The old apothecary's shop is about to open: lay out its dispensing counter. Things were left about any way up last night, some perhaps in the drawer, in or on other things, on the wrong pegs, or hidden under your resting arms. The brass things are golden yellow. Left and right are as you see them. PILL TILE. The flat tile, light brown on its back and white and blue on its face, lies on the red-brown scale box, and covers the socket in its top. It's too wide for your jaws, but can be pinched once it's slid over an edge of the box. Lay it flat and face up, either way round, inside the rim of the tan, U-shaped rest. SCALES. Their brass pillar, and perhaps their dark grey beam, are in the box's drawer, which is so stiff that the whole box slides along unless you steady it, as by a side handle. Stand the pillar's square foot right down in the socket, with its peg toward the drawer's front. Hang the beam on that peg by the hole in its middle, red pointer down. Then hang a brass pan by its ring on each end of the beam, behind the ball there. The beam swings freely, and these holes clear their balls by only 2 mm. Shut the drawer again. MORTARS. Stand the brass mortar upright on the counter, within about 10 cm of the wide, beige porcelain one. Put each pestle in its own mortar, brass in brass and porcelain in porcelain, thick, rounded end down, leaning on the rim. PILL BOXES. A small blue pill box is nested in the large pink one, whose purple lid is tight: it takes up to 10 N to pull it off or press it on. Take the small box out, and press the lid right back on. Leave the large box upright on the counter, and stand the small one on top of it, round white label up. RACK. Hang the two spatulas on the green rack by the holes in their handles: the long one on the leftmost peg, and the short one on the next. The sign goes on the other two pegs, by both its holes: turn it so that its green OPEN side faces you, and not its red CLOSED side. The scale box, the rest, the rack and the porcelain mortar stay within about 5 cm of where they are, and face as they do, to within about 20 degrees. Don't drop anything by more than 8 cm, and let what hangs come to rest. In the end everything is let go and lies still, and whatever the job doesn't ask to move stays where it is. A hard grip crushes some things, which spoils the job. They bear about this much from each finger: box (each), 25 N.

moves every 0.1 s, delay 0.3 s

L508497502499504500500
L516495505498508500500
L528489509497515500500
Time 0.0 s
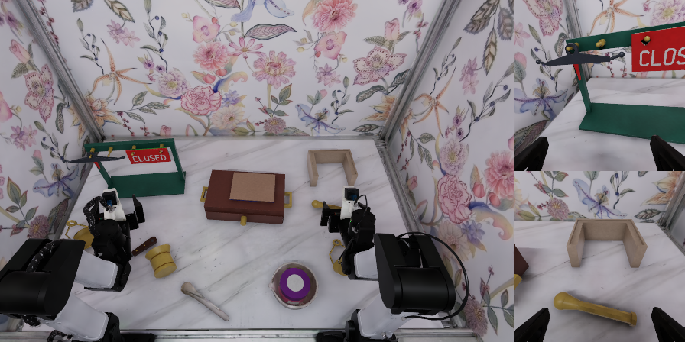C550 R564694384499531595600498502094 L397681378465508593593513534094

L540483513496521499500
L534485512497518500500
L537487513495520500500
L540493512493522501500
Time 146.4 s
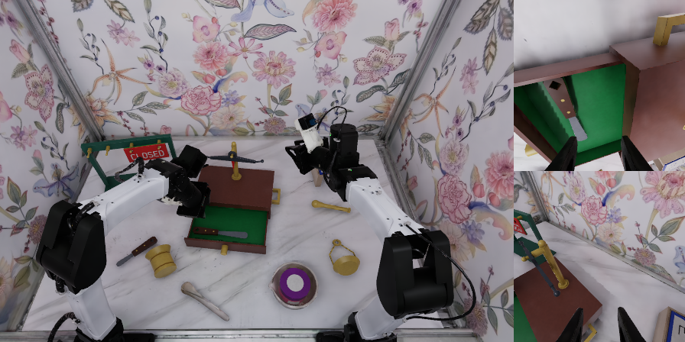C550 R524651403442536573578499562032 L460693375524595520518475595041

L487518470481495498500
L489518470481495498500
L489516471483497499500
L489515472485498501500
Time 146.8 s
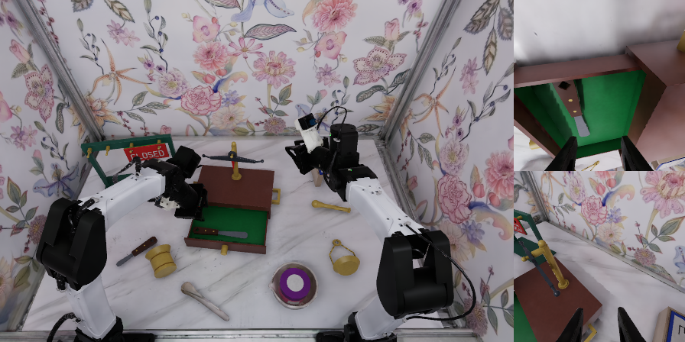C550 R524651403442536573578499562032 L460696373531594512512483598041

L490514473486498503500
L490513473487499503500
L490513474487499503500
L490513474488499504500
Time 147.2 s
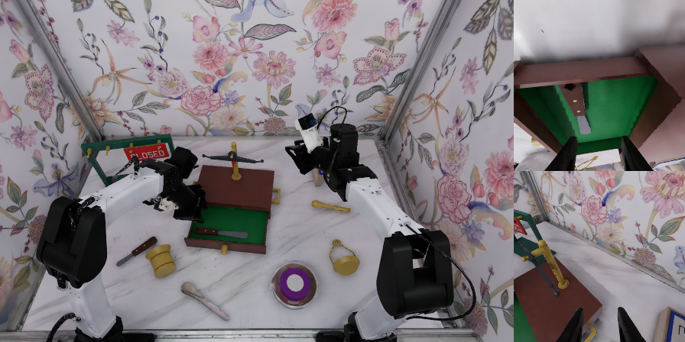C550 R524651403442536573578499562032 L459697372535593509509487599041

L491511478489499503500
L493507484492499503500
L495503490495499502500
L497501494497499501500
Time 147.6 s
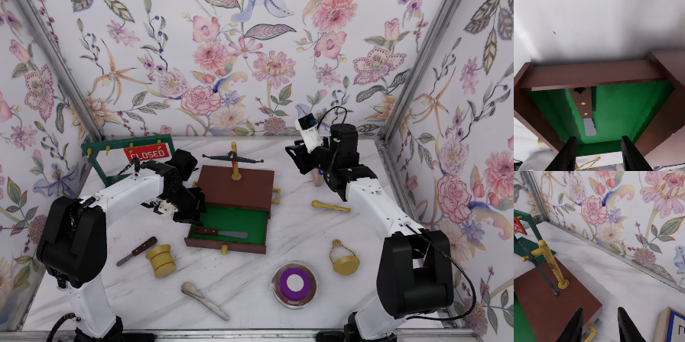C550 R524651403442536573578499562032 L459698370535594506509490599041

L498501497
hold
hold
hold
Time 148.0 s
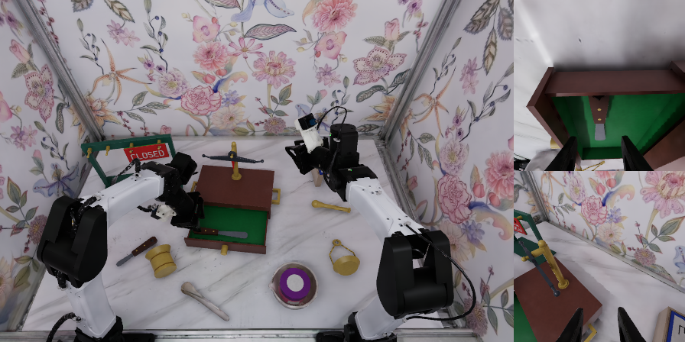C550 R524651403442536573578499562032 L457700366532595500508498600041

hold
L503508501
L505515501
L506516502
L508515504
L509512506
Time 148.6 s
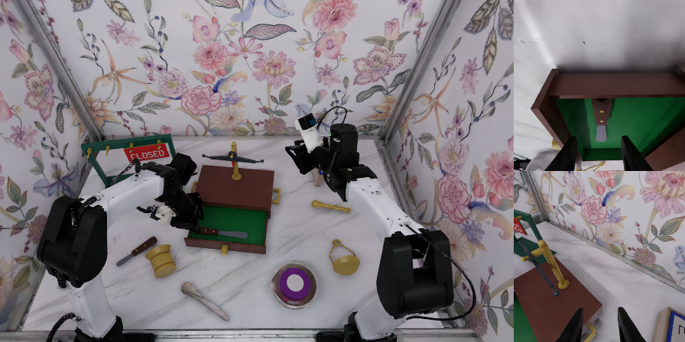C550 R524651403442536573578499562032 L457700366532595499508499600041

L510511505
L510510504
L509509504
L508509505
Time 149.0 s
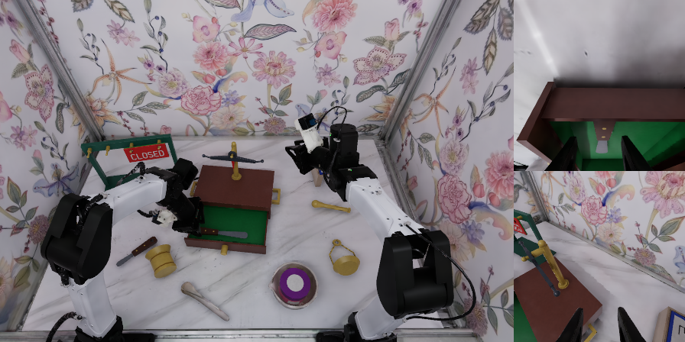C550 R524651403442536573578499562032 L457706365532595498506500600041

L508509504502501500500
L508508503
L507505503
L506503503
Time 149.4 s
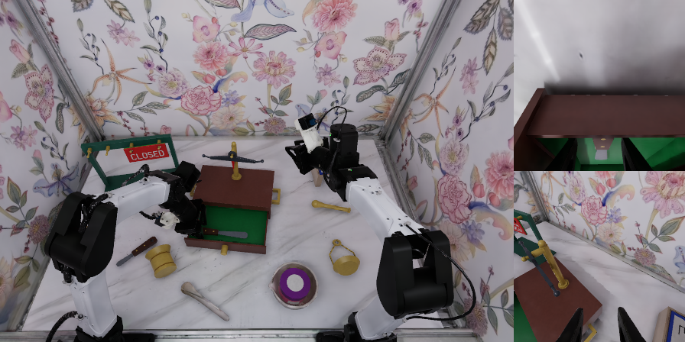C550 R524651403442536573578499562032 L458709366532595498506500600041

L505501503
L504501502
L504501502
L504502502
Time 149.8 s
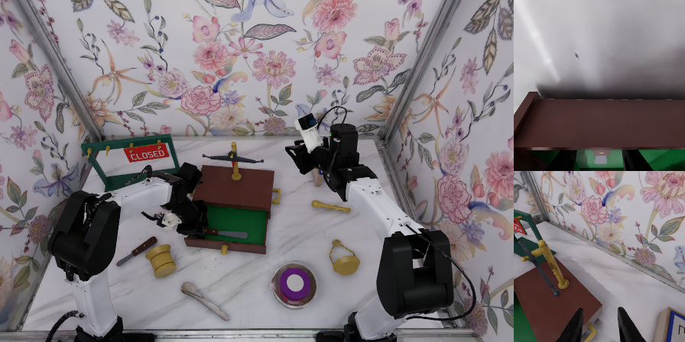C550 R524651403442536573578499562032 L459710366532595498506500600041

L504501502501501500460
L502501502501501500460
L500500502501500500481
L500500502501500500481
L500500501500500501481
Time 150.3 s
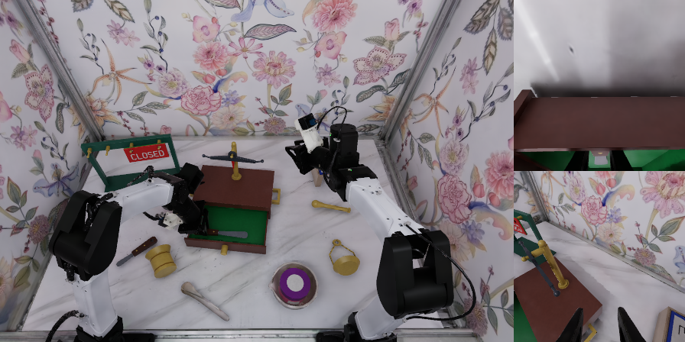C550 R524651403442536573578499562032 L460710366532595498507499600019

hold
hold
hold
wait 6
L501488500
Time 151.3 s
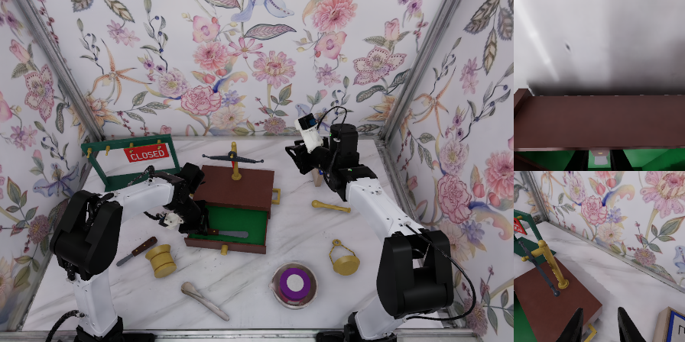C550 R524651403442536573578499562032 L460710366532595499507499600020

L503477500
L502463500501501500490
L500454499502502501490
L486453501506505505490
L473453502510509509490
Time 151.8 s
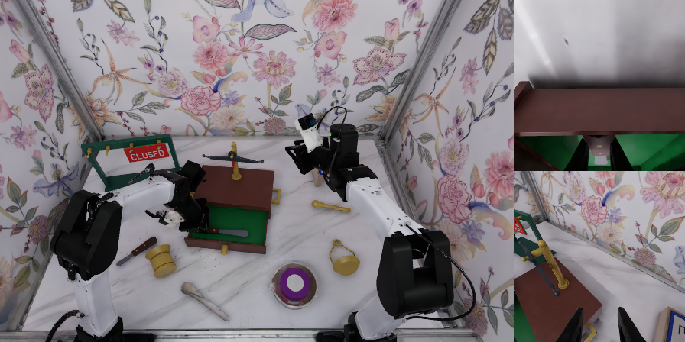C550 R524651403442536573578499562032 L461708367531595499507499600020

L462454504513512512490
L456456507515514515490
L453457510516515516490
L452458510517516516490
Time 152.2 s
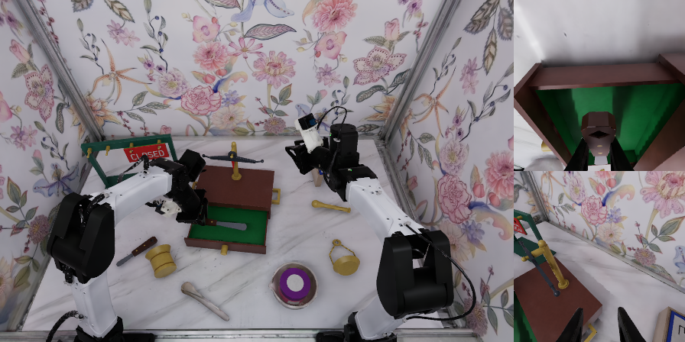C550 R524651403442536573578499562032 L458698369525597502512495599020

L453457510517517517490
L453456511518517517490
L454457513519517517490
L454459514519517517490
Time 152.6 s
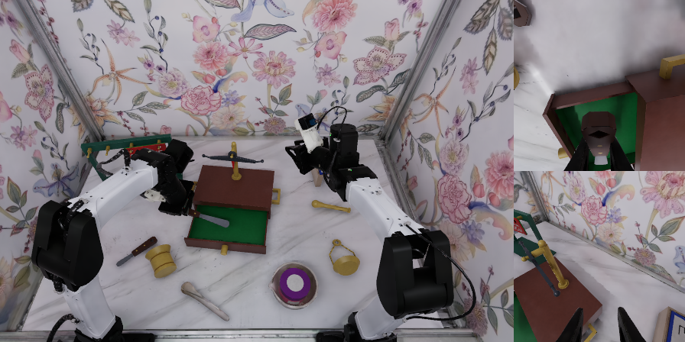C550 R524651403442536573578499562032 L446689372511599512526485595020

L453462514519517518490
L453466514519517518490
L454471514519517519490
L454473516519517519490
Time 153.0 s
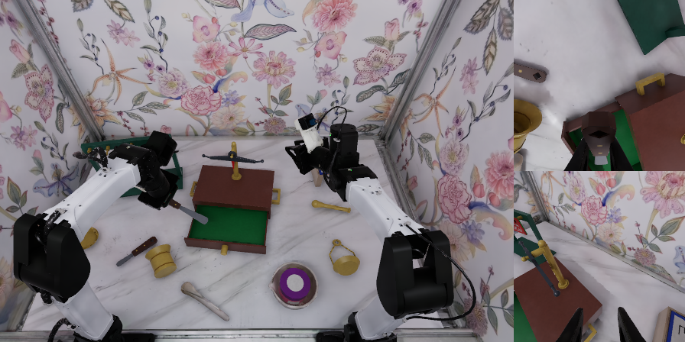C550 R524651403442536573578499562032 L433679376498597526543478588020

L456474518520517519490
L456474520521518519490
L457475521522518519490
L458475523523518519490
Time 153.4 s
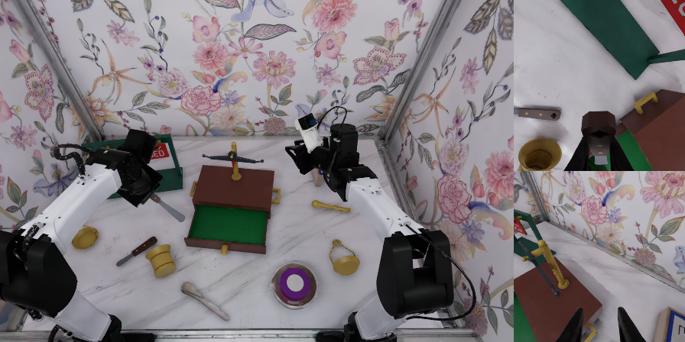C550 R524651403442536573578499562032 L420674378488592538559475577020

L459475524525518519490
L460475525525518520490
L461475526526519519490
L464474528527520519490
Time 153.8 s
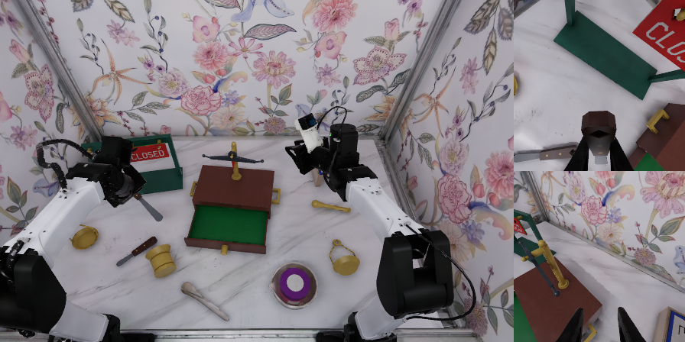C550 R524651403442536573578499562032 L407673381481584551573477564020

L465473529528520519490
L466470529529521520490
L467467529530521521490
L467464529531521522490
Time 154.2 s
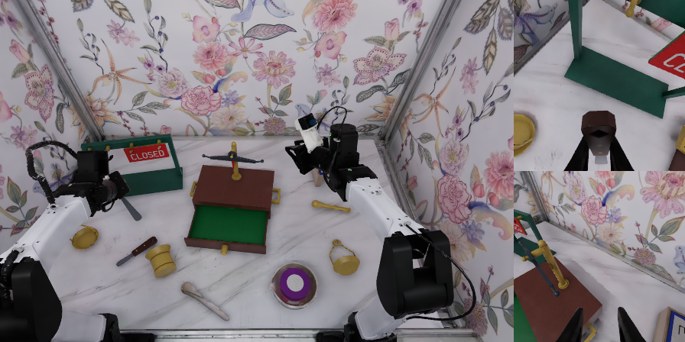C550 R524651403442536573578499562032 L394676384477574564584482551020

L469465529530521521490
L473467528527520520490
L483468523523516517490
L492468522520513514490
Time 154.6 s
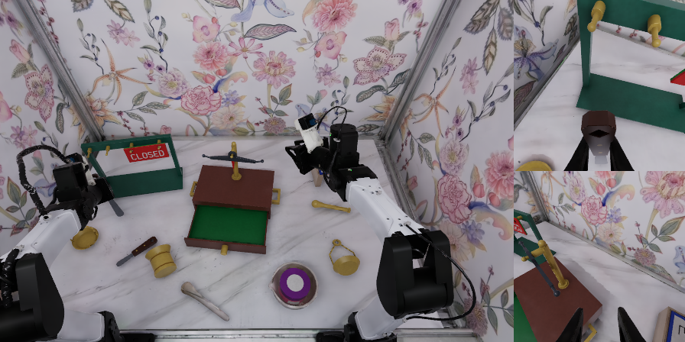C550 R524651403442536573578499562032 L383678388478562576591486538020

L496468522518511512490
L496471520516508510490
L495472519514506509490
L494469518514504508490
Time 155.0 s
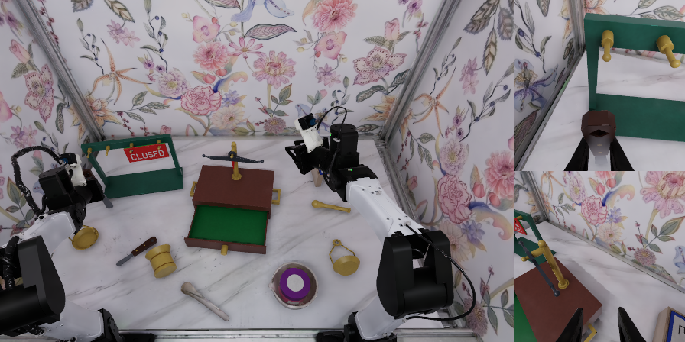C550 R524651403442536573578499562032 L375678394482549585597493524020

L494466518514503507490
L494464518514503507490
L495464517514503507490
L495465517514503507490
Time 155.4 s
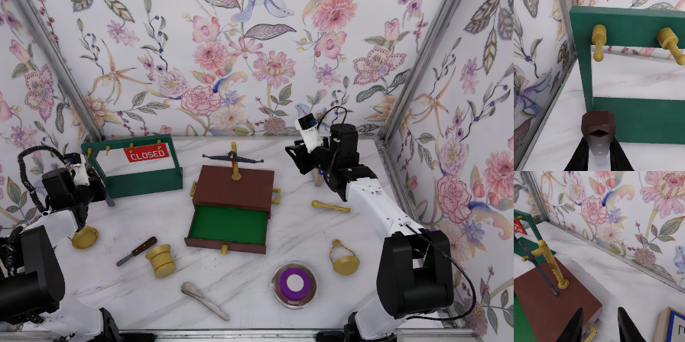C550 R524651403442536573578499562032 L375681396485548586598494521020

L496466516513503507490
L496465514513503506490
L496464512513503506490
L496464510513503506490
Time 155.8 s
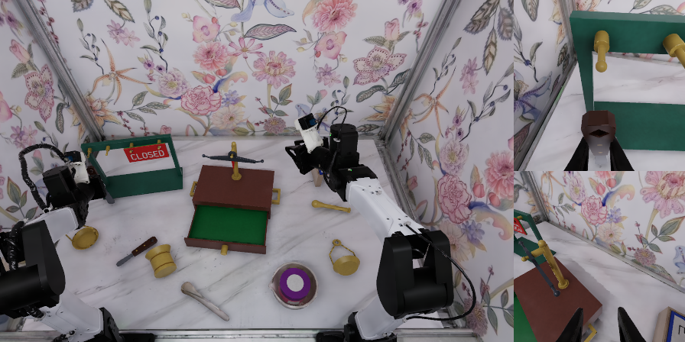C550 R524651403442536573578499562032 L374681399485547587598494520020

L497465510513503506490
L498465510513503506490
L498465510513503506490
L498468509511502506490
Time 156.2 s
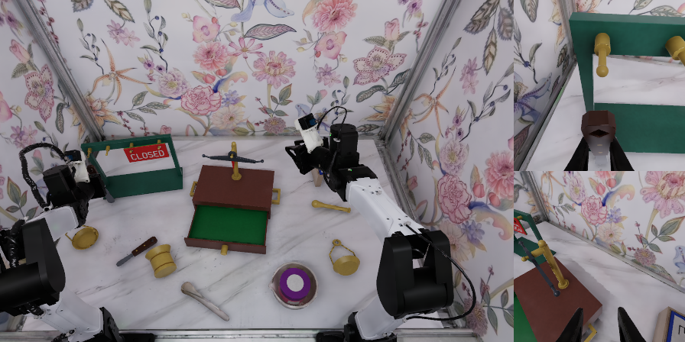C550 R524651403442536573578499562032 L374681400485547587598494520020

L497472507510501505490
L498479504507501504490
L499486501505500502490
L499490499503500501490
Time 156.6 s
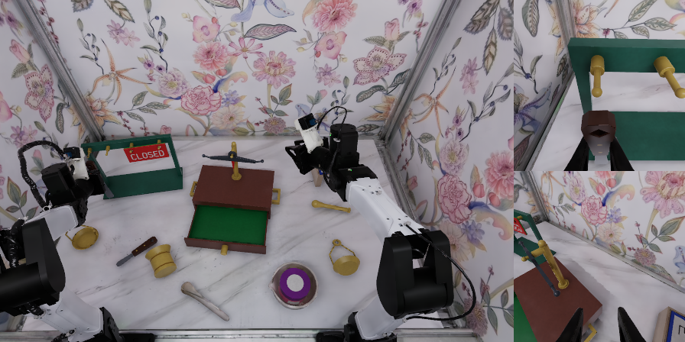C550 R524651403442536573578499562032 L374677402485541590598496518020

L498493499
L499497498
hold
L500502499
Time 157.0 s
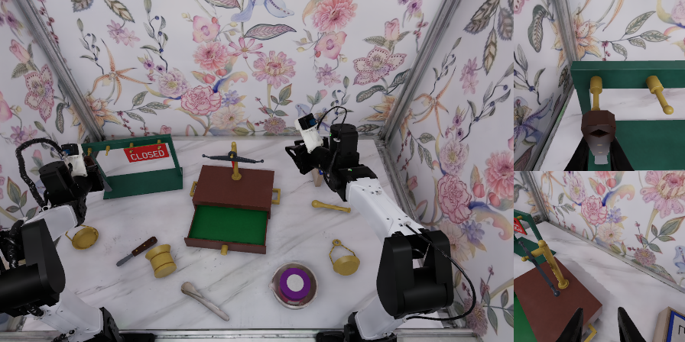C550 R524651403442536573578499562032 L374673403485537592599498517020

L500502499
L500503499
L500503499
L500502499
L500503499
L500503499
L501502499
L501502499
L501502501499500501490
L501502502
L501502504499500502490
L500502505
L499502506
L498502508
L498503509
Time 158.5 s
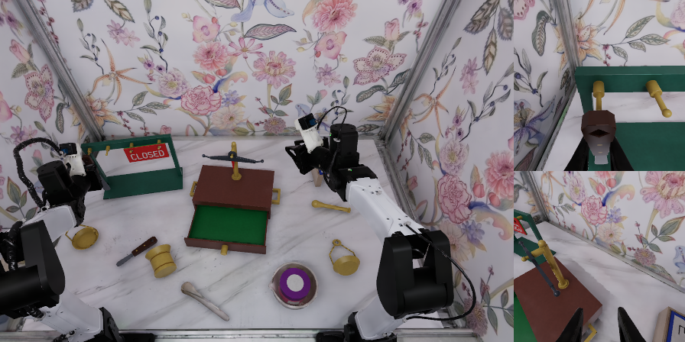C550 R524651403442536573578499562032 L373672403485535592599498517020

L498506509
L498509509
L498509511
L498510512
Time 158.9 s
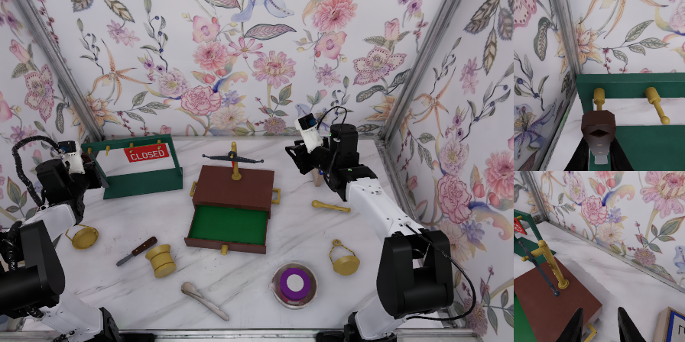C550 R524651403442536573578499562032 L373670403485534593599499517020

L498511513
L498513513
L498515513
L498516511
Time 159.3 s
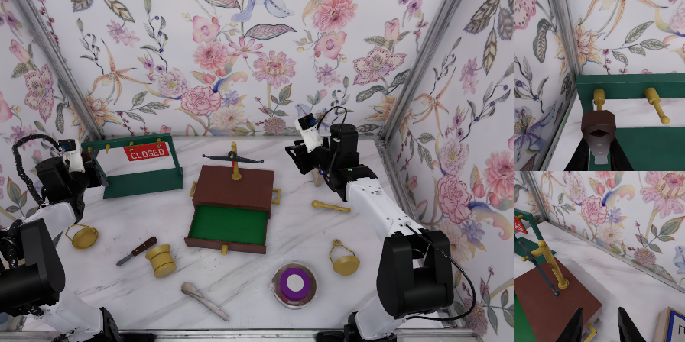C550 R524651403442536573578499562032 L373669405485534593599499516020

L499515509
L500513508
L499509507
L498502507
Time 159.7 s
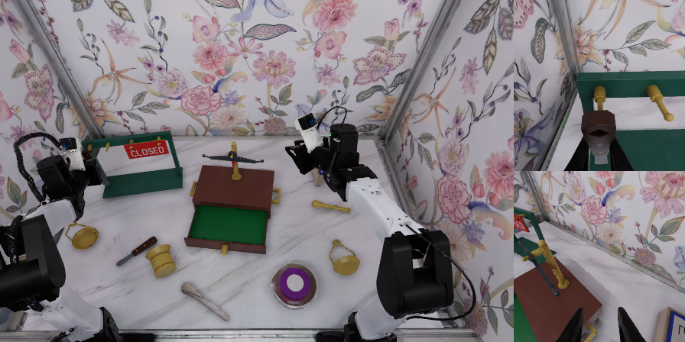C550 R524651403442536573578499562032 L372670406485534593599499516020

L498502507
L499503506
L500504503
L500502501
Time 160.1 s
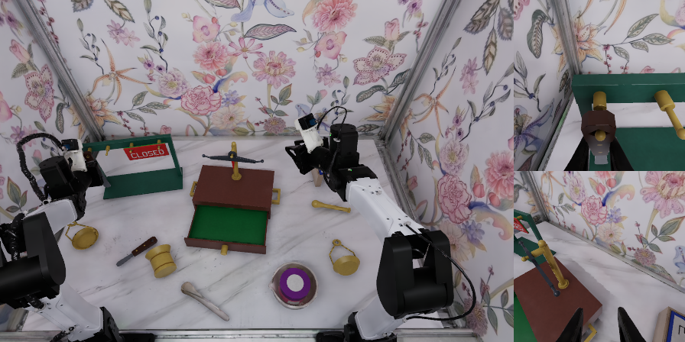C550 R524651403442536573578499562032 L372673407485536592599499517020

hold
hold
hold
hold
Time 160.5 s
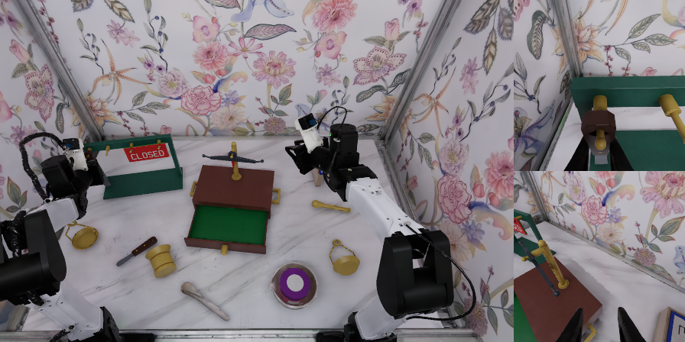C550 R524651403442536573578499562032 L372673408484535592598500518020

hold
hold
hold
L501501500500500500518
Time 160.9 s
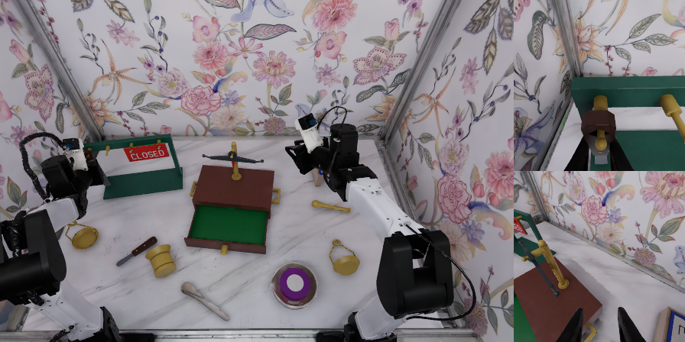C550 R524651403442536573578499562032 L372673408484535592598500518020

L501501500500500500518
L501501500500500500515
hold
hold
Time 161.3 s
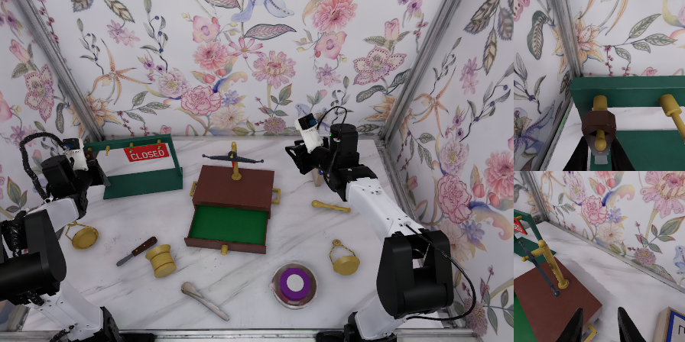C550 R524651403442536573578499562032 L372673408484535592598500518021

L499502499
L502498488
L503494478
L508490467498502502500
L513483460497504504500
L518484466494509508500
L521492472489513511500
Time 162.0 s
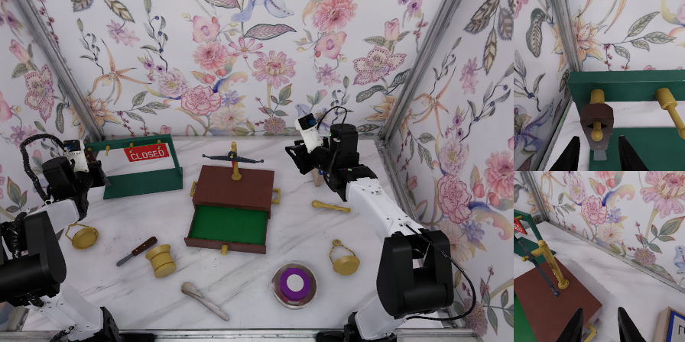C550 R524651403442536573578499562032 L373673406484536592598500517036

L524504477485515513500
L526508479482516514500
L527501481484517515500
L529493482486519516500
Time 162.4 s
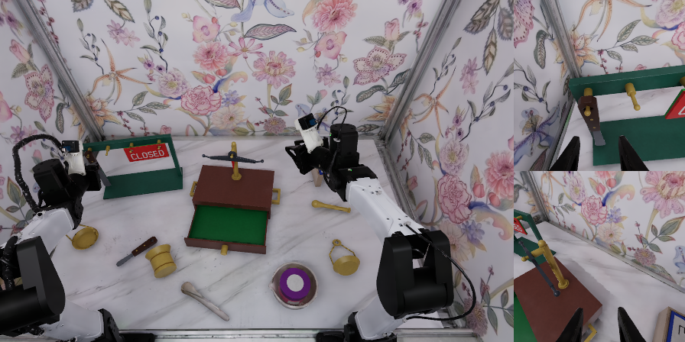C550 R524651403442536573578499562032 L378666398487536592599510510036

L529492482486519516500
L529495482485518516500
L529497483484518516496
L527498484484518516500
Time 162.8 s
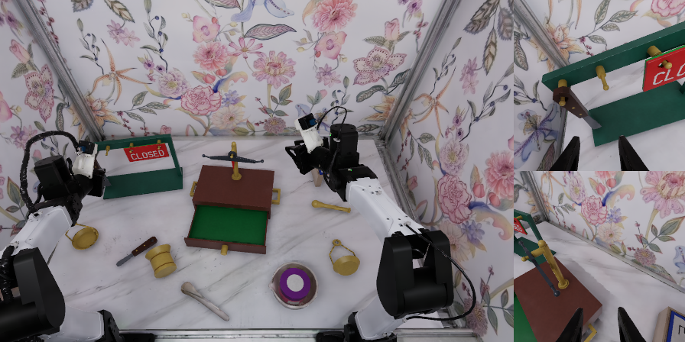C550 R524651403442536573578499562032 L384666395493548588596526493036

L523498485484516516500
L521498487484516516500
L521502489483515516500
L520507491481515516500
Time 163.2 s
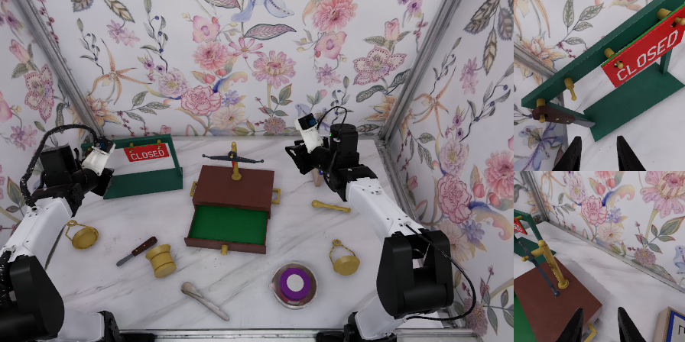C550 R524651403442536573578499562032 L393663394500557582587540472033

L519510493480515517500
L517509494480514517500
L516508495480514517500
L515507496480514517500
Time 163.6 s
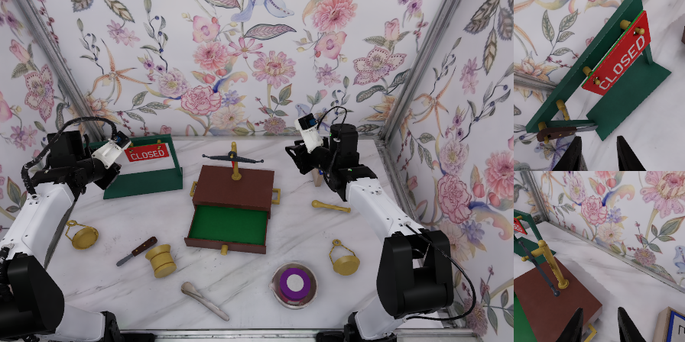C550 R524651403442536573578499562032 L401659395503565576573550454033

L515507497480514517495
L514508497480514517495
L514508497480514517500
L513508496480514518500
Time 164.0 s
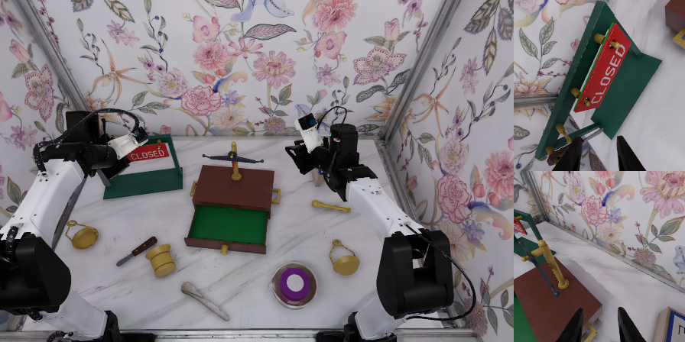C550 R524651403442536573578499562032 L407657400502574567555555437032

L512508497480514518500
L510509498479513517500
L504513499482509513500
L498517497484505509500
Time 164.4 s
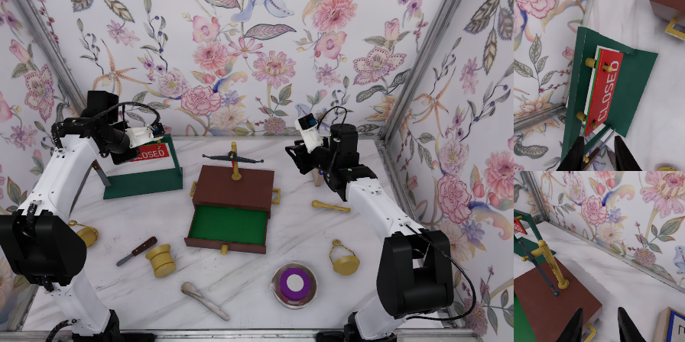C550 R524651403442536573578499562032 L414655406498581558534555424028

L494519492485503506500
L494515491488502504500
L494512491490501503500
L494511491491500502500
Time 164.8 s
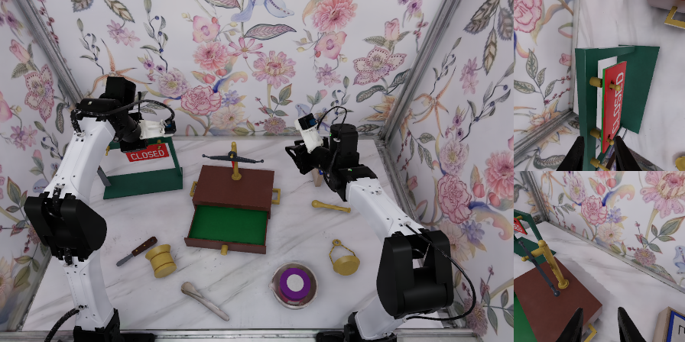C550 R524651403442536573578499562032 L417656412494585552520552417028

L495511493492499501500
L495512494492499500500
L495513494492498500500
L495512494492498500500
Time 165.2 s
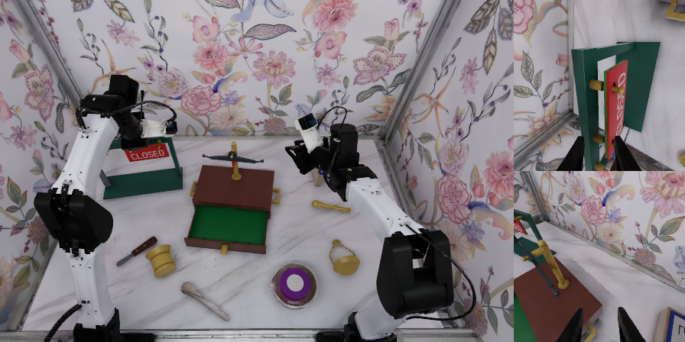C550 R524651403442536573578499562032 L417657414492587549516550415028

L495511491492498500500
L494510488493498500500
L494509486493498500500
L494509486493498500500
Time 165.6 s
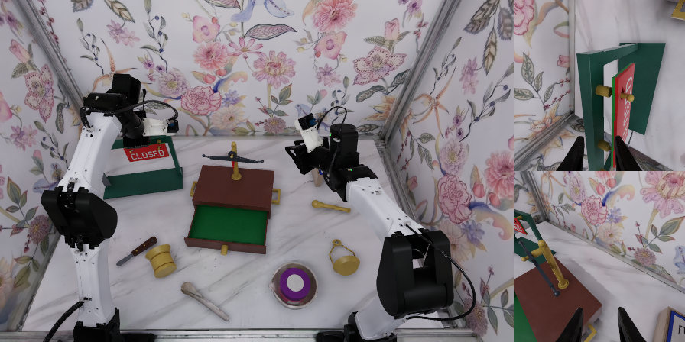C550 R524651403442536573578499562032 L417659418492587549515549414028

L494507487493498500500
L494506487493498500500
L495505488494498500500
L496504492496499500500
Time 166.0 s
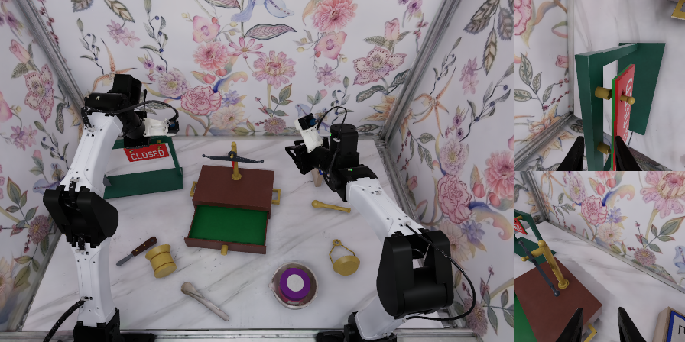C550 R524651403442536573578499562032 L417660418492587548515548414028

L498502496
L499501498
L500501499
hold
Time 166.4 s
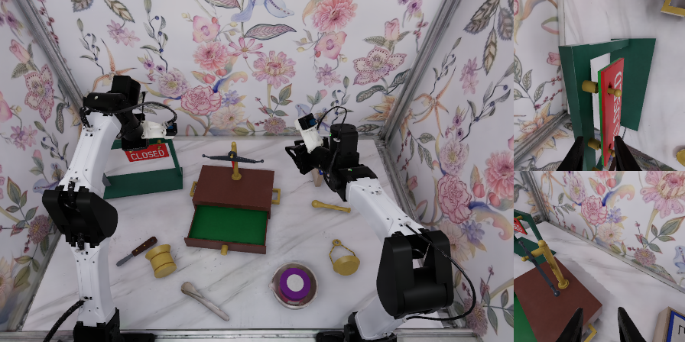C550 R524651403442536573578499562032 L415661415491590544516544412028

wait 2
L500505502
L500510504
L499513505
L499507506503500499500
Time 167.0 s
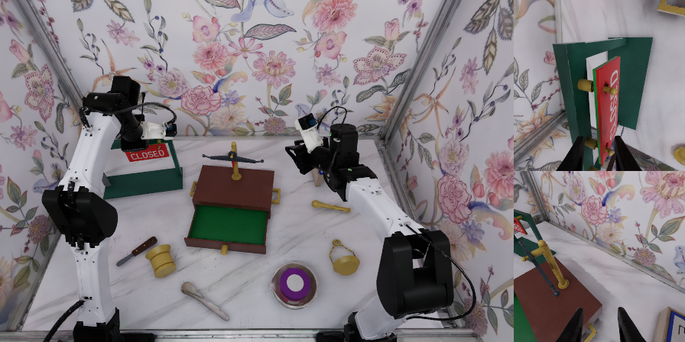C550 R524651403442536573578499562032 L415661414491590542516543411028

L499500507505500499500
L500493505506500499500
L501490504506500499500
L501490504506500499500
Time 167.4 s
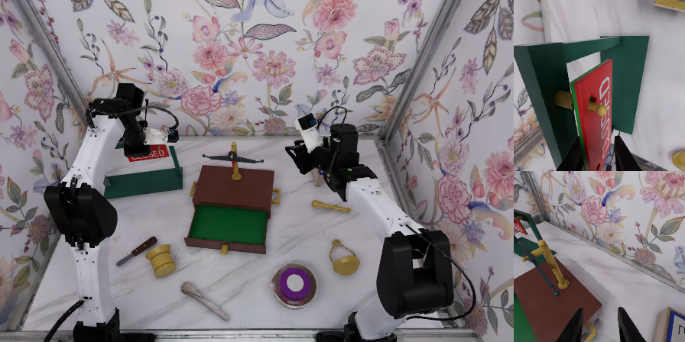C550 R524651403442536573578499562032 L415669415491592538516539410028

L501490503506500499500
L501490503506500499500
L501487502506500499500
L501483502506500499500
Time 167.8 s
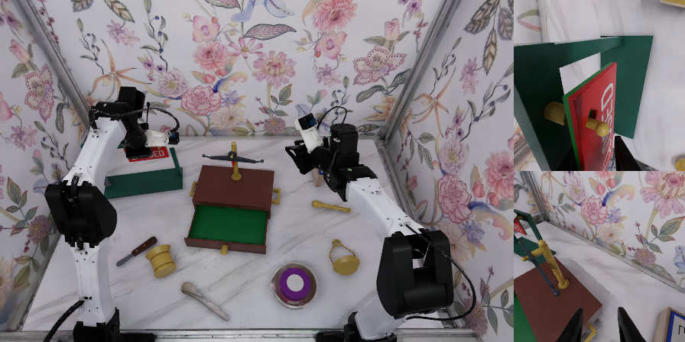C550 R524651403442536573578499562032 L414672416491592538517540410028

L500482501506500499500
L501482500505500499500
L501482500505500499500
L501482500505501499500
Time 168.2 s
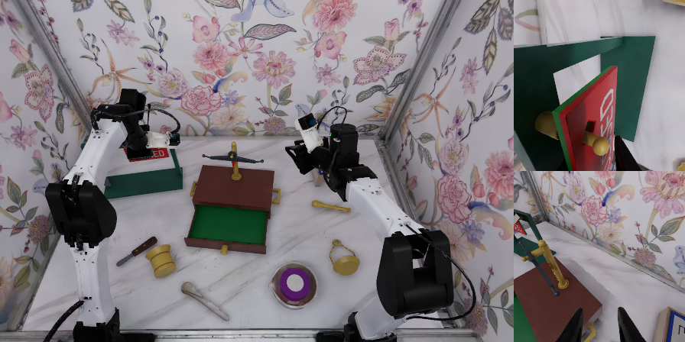C550 R524651403442536573578499562032 L414673416491592539517540410028

L501484500505501499471
L501488500504501500471
L501497500501501500490
L501501500500501500495
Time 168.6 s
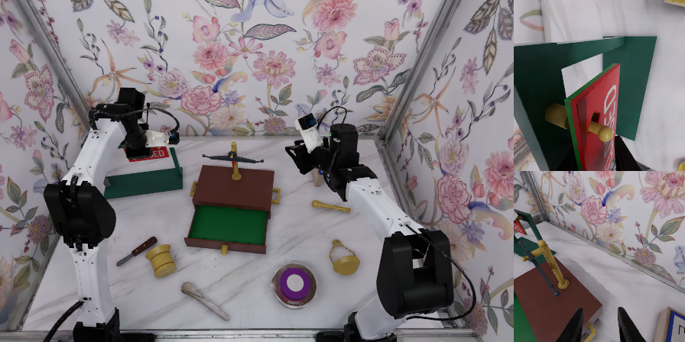C550 R524651403442536573578499562032 L414671416491591541517542411019

L501501501500501500495
L501500501500501500495
hold
hold
